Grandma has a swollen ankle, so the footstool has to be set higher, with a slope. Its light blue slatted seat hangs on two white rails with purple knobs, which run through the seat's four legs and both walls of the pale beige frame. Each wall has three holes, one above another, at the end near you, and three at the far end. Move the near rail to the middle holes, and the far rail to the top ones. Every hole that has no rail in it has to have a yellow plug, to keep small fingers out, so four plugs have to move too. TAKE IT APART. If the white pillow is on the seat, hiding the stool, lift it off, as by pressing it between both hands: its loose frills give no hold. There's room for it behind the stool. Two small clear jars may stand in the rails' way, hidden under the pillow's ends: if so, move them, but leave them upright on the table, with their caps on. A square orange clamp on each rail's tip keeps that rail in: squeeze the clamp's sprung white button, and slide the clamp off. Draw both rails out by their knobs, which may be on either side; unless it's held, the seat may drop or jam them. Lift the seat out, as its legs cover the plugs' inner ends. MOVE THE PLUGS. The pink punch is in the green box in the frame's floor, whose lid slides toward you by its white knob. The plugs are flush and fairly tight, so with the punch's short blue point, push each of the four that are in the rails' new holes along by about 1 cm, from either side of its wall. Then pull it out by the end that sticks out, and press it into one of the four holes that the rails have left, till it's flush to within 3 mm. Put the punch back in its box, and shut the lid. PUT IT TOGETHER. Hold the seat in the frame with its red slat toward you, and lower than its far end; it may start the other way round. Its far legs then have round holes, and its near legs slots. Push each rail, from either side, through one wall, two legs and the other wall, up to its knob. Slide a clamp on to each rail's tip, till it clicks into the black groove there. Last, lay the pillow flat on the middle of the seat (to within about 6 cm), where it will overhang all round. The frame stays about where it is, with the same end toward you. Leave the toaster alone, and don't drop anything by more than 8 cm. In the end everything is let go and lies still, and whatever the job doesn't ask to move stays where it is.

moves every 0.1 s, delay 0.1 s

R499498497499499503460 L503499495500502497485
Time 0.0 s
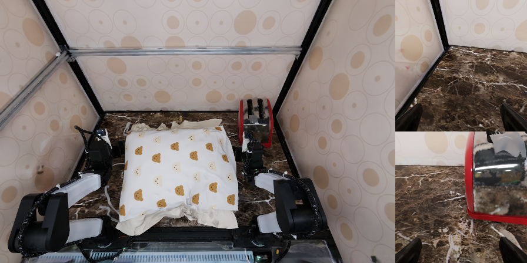C550 R556689385499544590600498502095 L394678381470535589595508529095

R498497493497499507460 L505497490499504493485
R497493487495498513478 L510494480498508487492
R495489482494497519500 L513491474498510482500
R493487479493496523500 L517493469497513478500
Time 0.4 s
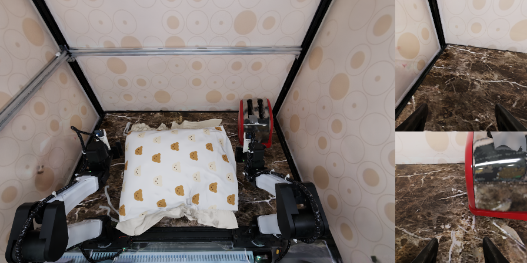C550 R556689383496546589600504503056 L395675378475536590597502526081

R490489477491495525500 L522500467494515476500
R488491477489494526500 L524505465492517475500
R487490477489493527500 L527506465491518474500
R486488477489493527500 L528504464491519474500
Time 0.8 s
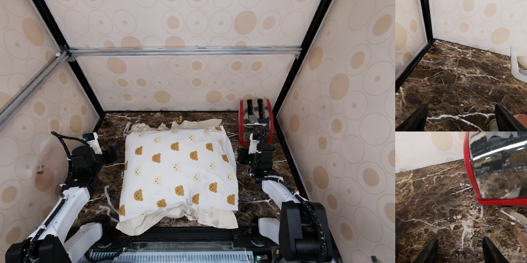C550 R556685377484550585597526504056 L398671369493539592597482515081

R485486476490493527500 L530500465492519473500
R484485476490492527500 L531494465494519473500
R485484475490492528500 L531488466496520473500
R485483475490492528500 L531484466497520474500
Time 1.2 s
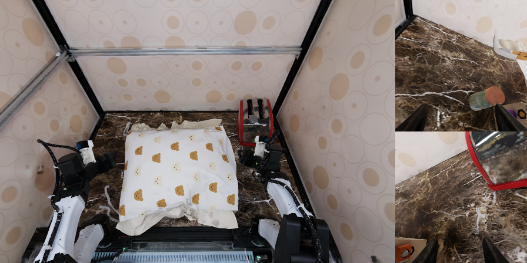C550 R554683370468552579587549503056 L403672358516545588591459505081

R484482475490492528500 L532482465498520474500
R483481474491492528500 L533482464498521474500
R484480474491492528500 L533481463499521474500
R484480474491492528500 L533479463500522474500
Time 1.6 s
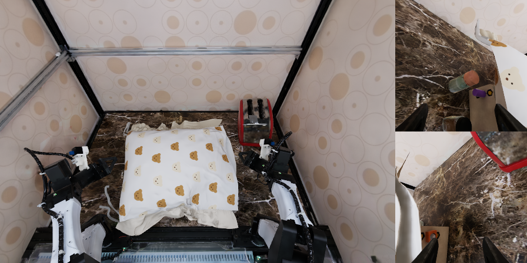C550 R553680364455550574574567500056 L407670350534542584580440497081

R484478474492492528500 L533480462500522474500
R484477474492491528500 L533481466499519473500
R485477473492491528500 L533482470498516473500
R485476473492491528500 L533483479496511474500
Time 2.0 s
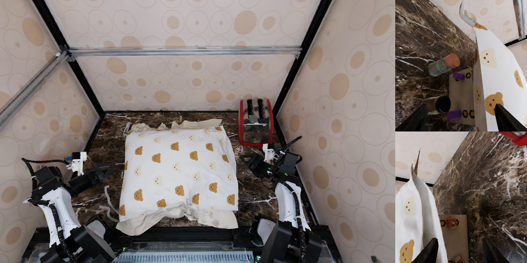C550 R551677357439542567553585494056 L413668340559535573559420490081

R485477472492491528500 L528483488494506475500
R480480474493492527500 L523484496492502476500
R476482477494492525500 L519489500489500476500
R478485482496493520500 L514492501490499479500
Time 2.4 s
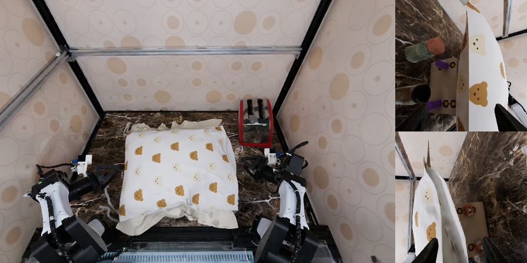C550 R548672350428532561532594489056 L420666337570527566541409494081

R480491487496495515500 L510493502491499482500
R481495492497496511500 L507493502492499484500
R482497496499497508500 L507494501494499486500
R485496499500498505500 L507494501495499488500
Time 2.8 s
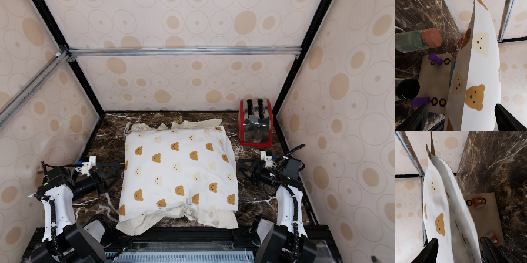C550 R543671347422525558520597486056 L423666337572524565529404504081

R488496502501498504500 L507494500496500489500
R490496503 L506494501496501489500
R494498503 L506495501495501488500
R497498502 L508496500495501488500
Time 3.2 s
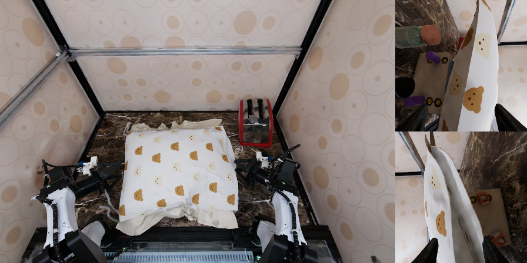C550 R539671347420522556517598486056 L424666338573523565523403508081

R499498502 L507495499496501490500
L505494499498501492500
L504493499500501494500
R498500499 L504493499501501495500
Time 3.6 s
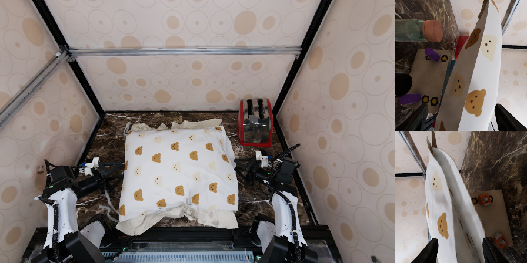C550 R539670348420521557516598486056 L424666338574521564517402514081

L505494498501501495500
L505494498501502496500
L504496498501502496500
L502497499
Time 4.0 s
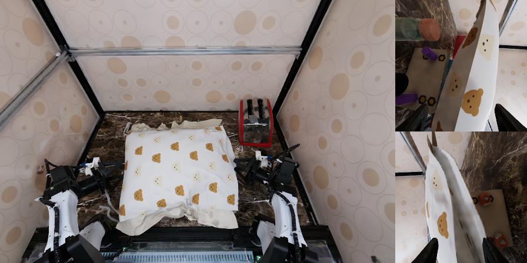C550 R539670347420521556516598486056 L425665338575519564514402513081

L501498499
hold
hold
hold
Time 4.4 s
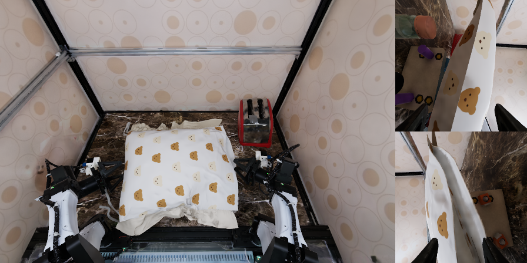C550 R539670347420521556516598486056 L426665338576517563512401512081

hold
hold
R499498501503501500500 L501499502503500500500
R498495503507501500500 L503498505507500500500
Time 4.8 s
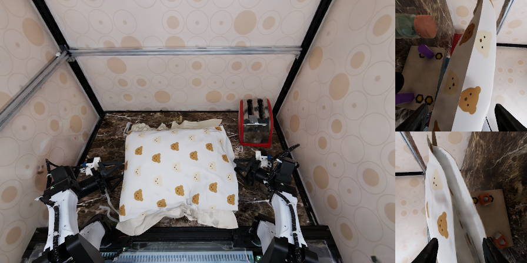C550 R539670347420521557517598487056 L426665338576517563512401512081

R497491505512501499500 L505498508512500499500
R498486509517502499500 L507495512517501499500
R493484510517502498500 L509491515517500499500
R489483509517502498500 L512485518517500499500
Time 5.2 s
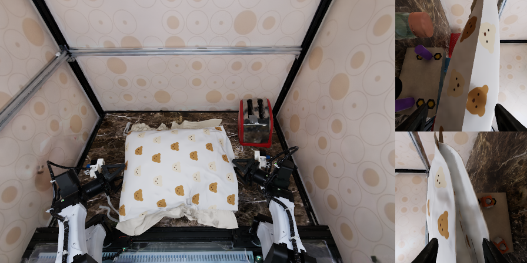C550 R537670348420516558517598496056 L429668338577511563512401502081

R484483508513502499500 L517483515514499500500
R484487507509504500500 L518481514512496501500
R487490505505503500500 L514480511510495501500
R485492498502498502500 L510485507507496500500
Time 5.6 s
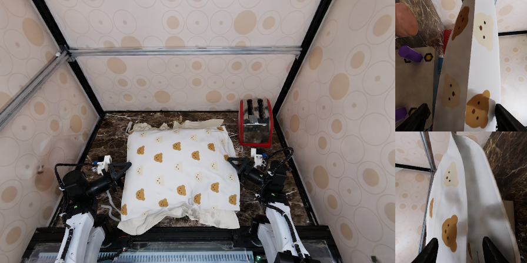C550 R533668350423512562520598506056 L435666340580505560511401493081

R484493492501492503500 L507493502503499499500
R483493487501489503500 L508494497503502499500
R483483486501488503500 L507484495504503499500
R484472485502488503500 L506473494505503500500
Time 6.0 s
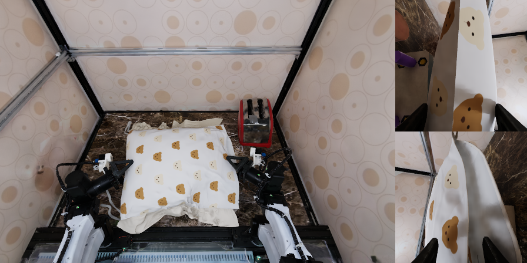C550 R532668351425512565521598506056 L436665342578504562512401491081

R482462492502488503500 L505463501505504500500
R480452499503488503500 L503453508505505500500
R476455512503488503500 L500456521504506500500
R473463520501488503500 L498464529502506500500
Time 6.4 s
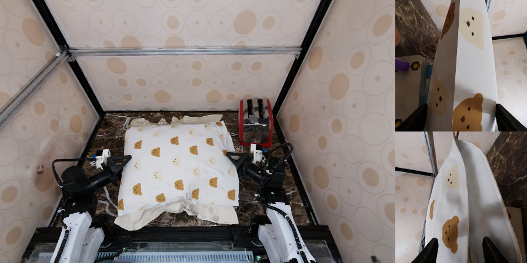C550 R531662352425511565521598507056 L436659343577504563512401492081

R474473517500488503500 L499473525503506500500
R474471518501489504500 L500471525506507501500
R473465520504489504500 L500465527508507502500
R474461518506489504500 L501462525510507502500
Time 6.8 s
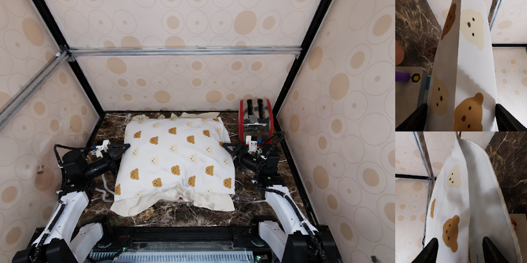C550 R527660363425517564521598498056 L432657355577509563510401503081

R473463522506489504500 L500465527509508502500
R472465523506489505500 L500470528508508501500
R472467521506489505500 L502472525507508501500
R471468523506490505500 L502474526507508501500
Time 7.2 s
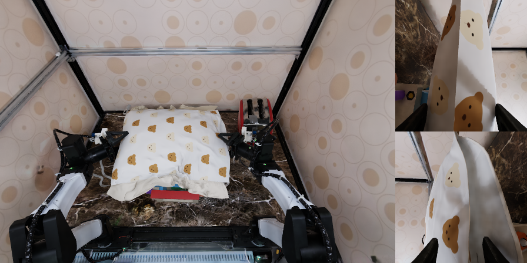C550 R524658373424519562520598495056 L428652367577511562511401504081

R471467526507491504500 L502474527507509501500
R472467523507490504500 L503476524506509500500
R470469525507490504500 L502480526505509500500
R469470527507491505500 L502481526504509499500
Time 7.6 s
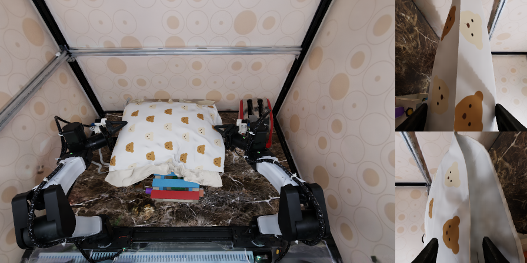C550 R520657382424521562520598492056 L425651378577512562512401504081

R470471523508491505500 L504481523505509499500
R471472526507492505500 L503482525505509499500
R471471528507492504500 L503481527504509499500
R471470526508492504500 L504480524505509499500
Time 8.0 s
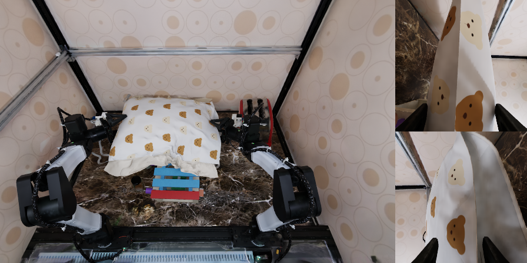C550 R516658392424522561519598489056 L422651389578513561512401506081

R470472527507492504500 L503482526504509499500
R469475528506492504500 L503484527503509499500
R470475524506492504500 L505484524503509499500
R468476526505492504500 L505485526503509499500
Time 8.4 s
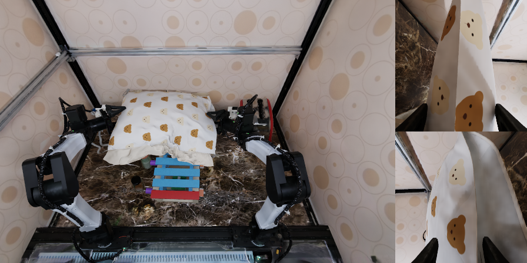C550 R512657404423521561519598490056 L418650401578514560513401507081

R467477526504492504500 L505485527503509499500
R468477523504492504500 L506484525503509498500
R466479524503492505500 L506486526502509498500
R465481525503492504500 L506487528502509498500
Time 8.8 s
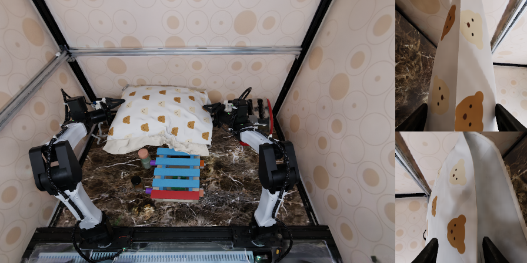C550 R508657414424522561519598489056 L414650412579516560513401509081

R466480522503492504500 L508486524502509498500
R465486523503492504500 L508492525502509498500
R465492523502492504500 L509497525501509498500
R466491519503492504500 L511496522502509498500
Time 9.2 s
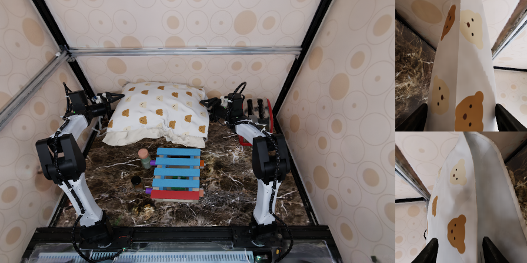C550 R505658425424523561518597487056 L410651422579517559513402511081

R467501515503492504500 L512507518502509498500
R468508511503492504500 L514515515502509497500
R469503508505492504500 L515510511503509497500
R470508505506492504500 L517515508504508497500
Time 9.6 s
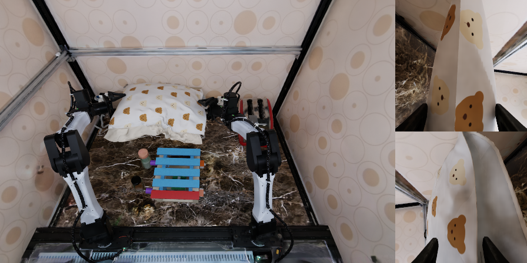C550 R502665432424525560519597482056 L408659430579519558513402514081

R472509501508492505500 L518515504506508498500
R472500500510492505500 L519507502508508498500
R473508498510491505500 L519517501507508498500
R473516496509491505500 L520527501506508498500
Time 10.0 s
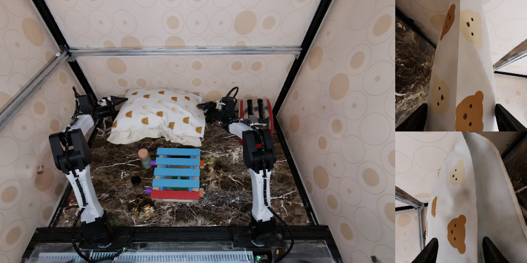C550 R502675435424526560519596481056 L407667433579519558513402515081

R473513495509491505500 L520523500505508498500
R475517495508492505500 L519527500505508498500
R476517496509492505500 L519527501506508498500
R476509496510492505500 L519519500507508498500
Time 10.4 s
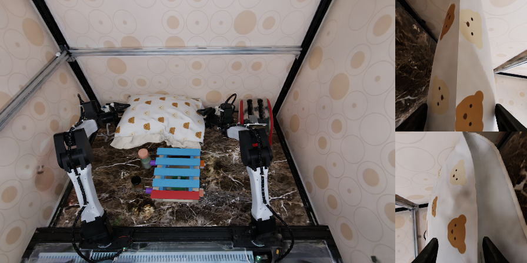C550 R501686435424527560519596481056 L407679433579520558513402516081

R478514497509493504500 L517524500506507498500
R480517497508493504500 L516526500505506498500
R481514498508494504500 L515522500505506498500
R483516498507494503500 L513524500504505498500
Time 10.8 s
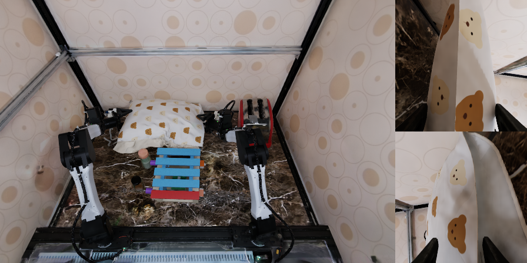C550 R501697436424526560518596481055 L407689434579520558513402515081

R486517498506495503500 L511524500504504499500
R488517499506496503500 L510522500504504499500
R490519499506497503500 L508523501504503499500
R493512500505498502500 L505515501503502499500
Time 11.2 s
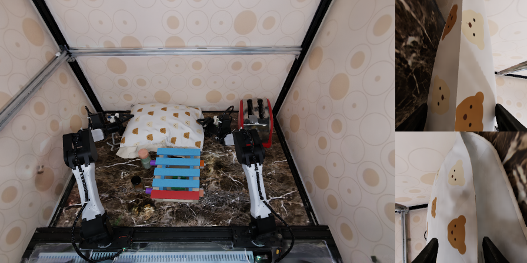C550 R501706436424526560518596481055 L407699434579520558513402515081

R497506502504499502500 L503508501503501499500
R502506502502500501509 L499500501503501500509
R507507502501500501509 L495498502504500500509
R513508502501502501506 L488498502503498500506
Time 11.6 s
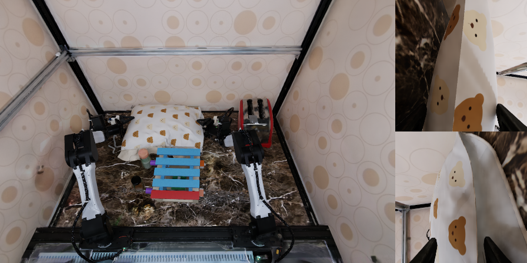C550 R501706437424523561517597484061 L406702434579519558513402515087

R518510502500503501500 L483499503503497501500
R520510501499503501500 L481499503503496501500
R520510502498503500500 L482499504503496501500
R521509502498505500500 L483499504502494501500
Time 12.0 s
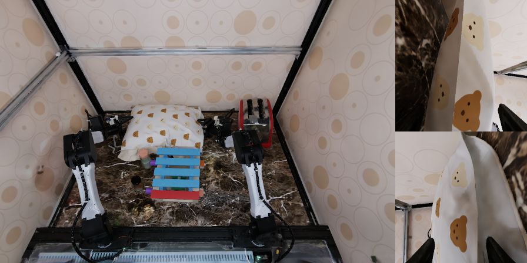C550 R503706436425522562517598486064 L404702434579518558512402515090

R519504503499506500500 L486499505502494501500
R517501503500507500500 L486498505502492501500
R517499504500508500500 L484498505502491501500
R519498504499509500500 L482498505502490502500
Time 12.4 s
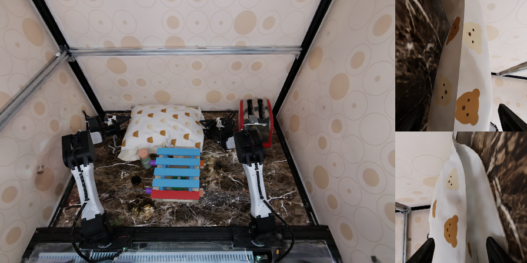C550 R505708436426522563516598485064 L402702433578518560511402515090

R519498505498508500500 L482494507503490503500
R517498505498507500500 L485493507502491503500
R515498506499506500500 L486493507501492502500
R514498506499505500500 L487493507501492502500
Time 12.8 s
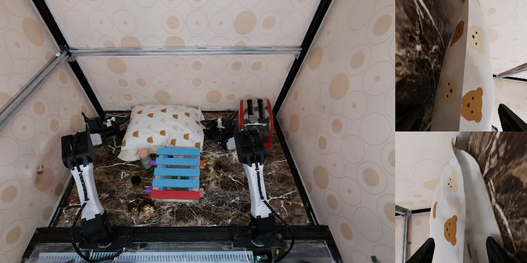C550 R507708436429522566516597484064 L401703433577517562511402514090

R514498506499505500500 L487493506501492502500
R513498505499504500500 L487493506501493502500
R512498505499504500500 L489493505501494502500
R508498503 L492493504502496502500
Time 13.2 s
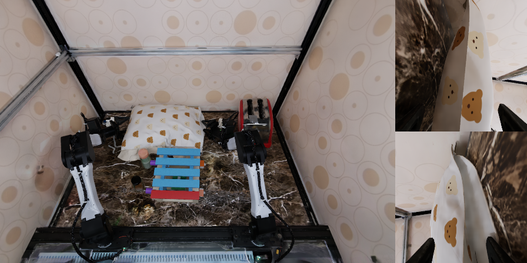C550 R509708436430523568515597483064 L399703434574518565511402516090

R503498501 L498492503502498501500
R498498499 L502493502
R497498499 L503494501
R497498499 L504496500
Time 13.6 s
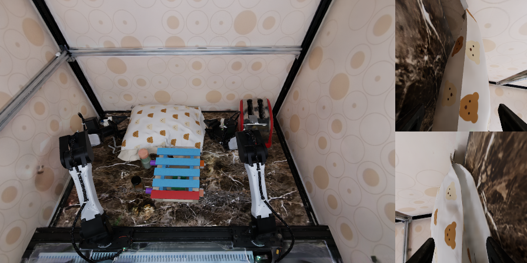C550 R511708437432524570515597482064 L396702435571519568511402516090

R497498499 L503498500
R497498500 L502499500
R498498500
R499498500
R499498500
R499498500
R500498501
R504496499501504500510 L497498497500497500505
R509495497501507500510 L492497495500493500505
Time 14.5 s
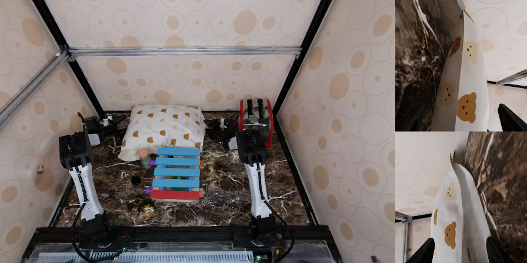C550 R511708437432524570515597482064 L396701435571518568511402515090

R514495494500512500506 L487495493500488500500
R517495495501515500500 L483493495501485501500
R515493491506511498486 L483480493503488505500
R511490486510505496486 L485469490505493509500
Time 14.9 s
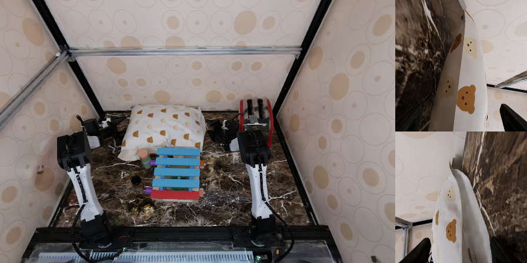C550 R515707434439526575514597478071 L396700431566519572510402517094

R504488482514497493492 L492459488507500513500
R500485481517492491500 L499457486507505516500
R499484485518490491500 L503470485504507515500
R496484481519487490500 L507478481502510515500
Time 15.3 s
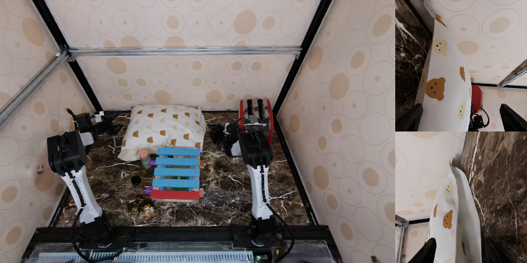C550 R517707429441525577519597482061 L394686429564519575519402509094

R497486478520485489500 L509480479502512516500
R498488481517487491500 L507486481501511513500
R496487479519485490500 L510487477503512514500
R496487476520484489500 L512492473504514516500
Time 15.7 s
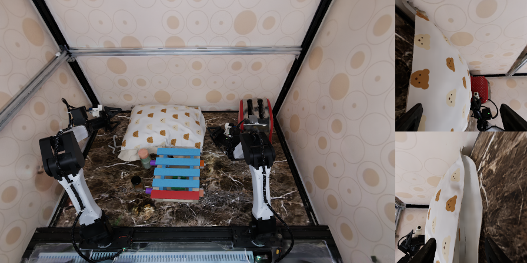C550 R517706423435522572528596497061 L396677424567526570534406501094

R495487470522482487500 L516499467504516518500
R495487468523480487500 L518501465505518519500
R495487468523480486500 L520503463506519520500
R495489467523479486500 L520505462506519520500
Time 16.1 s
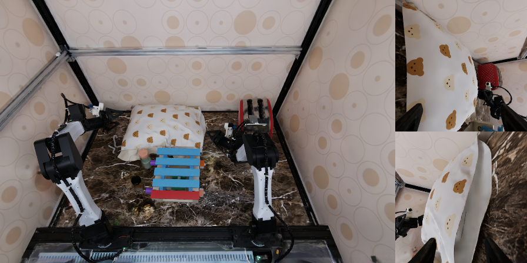C550 R516703414425519564538591517061 L400673416571535562551415489094

R495491466523479486500 L520506462506519521500
R495493466522479486500 L521507462506519522500
R495497464520479486500 L521507463506519522500
R495500463519479485500 L520508462505518522500
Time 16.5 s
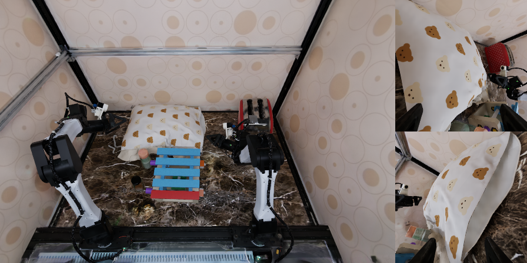C550 R516699405417517553543580542061 L405673406573544552563427472094

R495501463518479485500 L520510461504518522500
R496503463517479486500 L520512460503518522500
R497505462517479486500 L519515459503518522500
R497507460516479486500 L518516459502518522500
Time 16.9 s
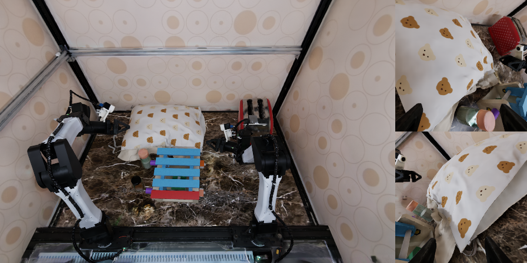C550 R515696396411520541544563564061 L411671397571554545571446455094

R498508459515479486500 L517516459502517522500
R498508459514479486500 L516515460502517522500
R498509458514479486500 L516516460502517522500
R498509458513479487500 L514517461502517522500
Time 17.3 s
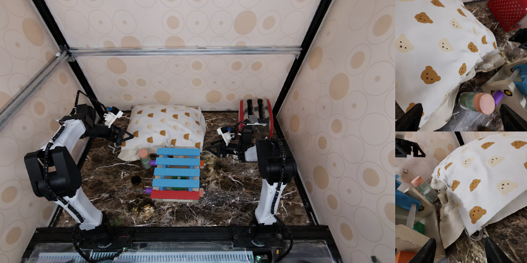C550 R514695386408527530539543581061 L417671387565566538571465439094

R498507459513479487500 L513522462502517523500
R497503460514478488500 L512526462502517523500
R497501462513479489500 L510529466501516521500
R497502465512481490500 L507528472501513519500
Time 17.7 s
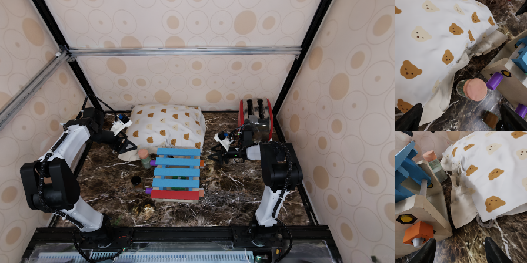C550 R515695376409537519529525593061 L423674376557576533565484425094

R497504469509484491500 L504526479501511516500
R496505473507486492500 L501522485500508513500
R496504477506488493500 L499517489500505510500
R497502481505490494500 L499514492499504508500
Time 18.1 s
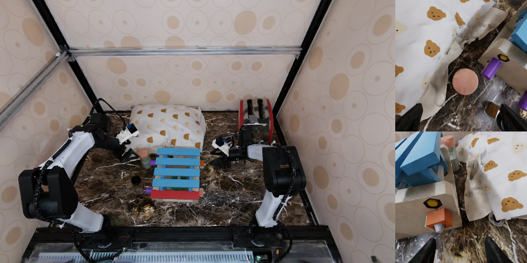C550 R515694369410543511517511598061 L426679370549582530558495418094

R497501483504491495500 L499514491498503506500
R497501486502492496500 L500513492497503505500
R496502486501492496500 L499513492496502504500
R496502486501493496500 L500511493496501503500
